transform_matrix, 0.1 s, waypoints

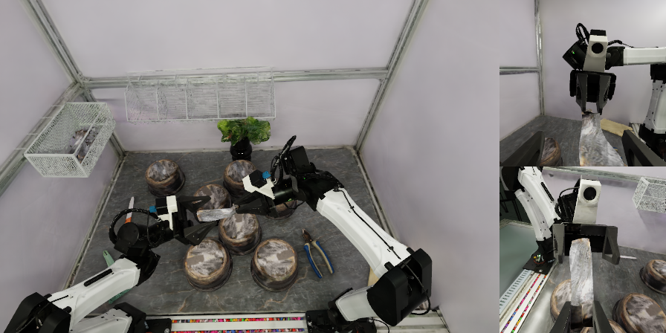R 222 -24 323, -16 95 -25, 98 19 7, 22. L 218 59 316, 23 -93 29, -97 -24 0, 75. Camera -135 -46 893, 66 -1 -76, -5 -100 -2
right matrix: -0.114 0.980 -0.162 0.222 0.238 0.186 0.953 -0.024 0.965 0.070 -0.254 0.323; gripper: 0.022
left matrix: -0.065 -0.972 0.227 0.218 0.285 -0.236 -0.929 0.059 0.956 0.004 0.293 0.316; gripper: 0.075

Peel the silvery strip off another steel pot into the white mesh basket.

right matrix: -0.095 0.983 -0.158 0.222 0.247 0.177 0.953 -0.024 0.964 0.051 -0.260 0.321; gripper: 0.011
left matrix: -0.074 -0.972 0.225 0.217 0.292 -0.237 -0.927 0.060 0.954 -0.003 0.301 0.317; gripper: 0.076
